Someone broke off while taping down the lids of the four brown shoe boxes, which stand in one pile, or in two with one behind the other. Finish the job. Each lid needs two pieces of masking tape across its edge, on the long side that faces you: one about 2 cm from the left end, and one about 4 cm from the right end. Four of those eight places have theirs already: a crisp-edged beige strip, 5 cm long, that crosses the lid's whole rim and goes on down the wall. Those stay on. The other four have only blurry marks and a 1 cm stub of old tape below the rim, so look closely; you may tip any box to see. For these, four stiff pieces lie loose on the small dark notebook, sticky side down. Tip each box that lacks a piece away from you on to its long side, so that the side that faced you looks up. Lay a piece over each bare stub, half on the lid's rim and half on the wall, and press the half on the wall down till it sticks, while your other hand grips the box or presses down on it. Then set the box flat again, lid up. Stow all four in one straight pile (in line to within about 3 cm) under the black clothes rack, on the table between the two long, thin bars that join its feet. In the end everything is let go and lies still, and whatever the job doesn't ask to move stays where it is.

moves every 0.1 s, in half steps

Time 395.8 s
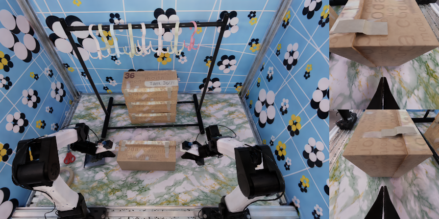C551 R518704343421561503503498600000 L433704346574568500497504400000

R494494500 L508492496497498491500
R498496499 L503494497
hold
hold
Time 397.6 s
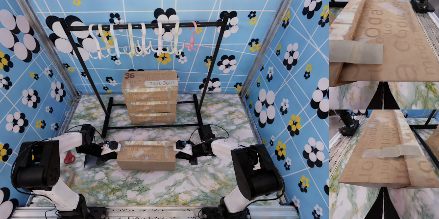C551 R509702343418557501501499600000 L440704343576565499499499400000

R456458498511484523500 L552442496506508468500
R456446500511482523500 L551432498506508468500
R456418506520482523500 L553404505515508467500
R455388515530482525500 L553376513524508466500
R453394514530482525500 L554382514524508466500
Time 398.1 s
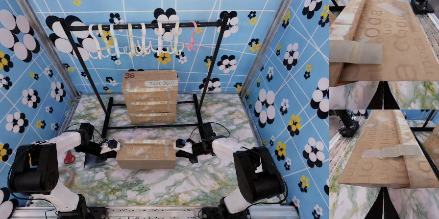C551 R509697345418557504501495600000 L440699345576565502499504400000

R453414508523482525500 L554402509518508466500
R454440498515480524500 L554430497507510466500
R454450491511480525500 L555438493503510465500
R454450493511480525500 L554438495503510465500
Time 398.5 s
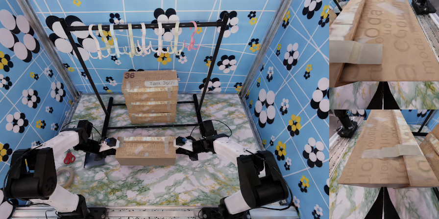C551 R509694346418557506501491600000 L440696345576565504500507400000

R454450493511480525500 L554438497505510466500
R456450494511480525500 L554438497505510466500
R456448494513480525500 L554438497505510466500
R454450493513480525500 L554438497505510466500
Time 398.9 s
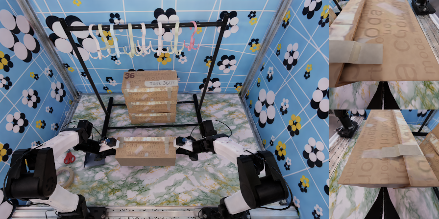C551 R509694346418557506501491600000 L440696345576565504500506400000

R454450493513480525500 L553438499505510466500
R456450494513480525500 L553438499507510466500
R454448493513480525500 L553438499507510466500
R454448493513480525500 L553438499507510466500
R455444496520480523500 L555424506518510466500
R458440501527480521500 L558410511528510465500
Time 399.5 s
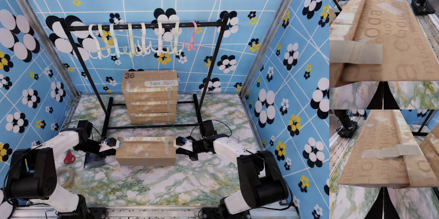C551 R509694346418557506501491600000 L440696345576565504500507400000

R454416504543478523500 L558386515544512464500
R453394508556476523500 L558368515557514462500
R453378510566476522500 L558362509561516463500
R451374509569476521500 L558362502561518463500
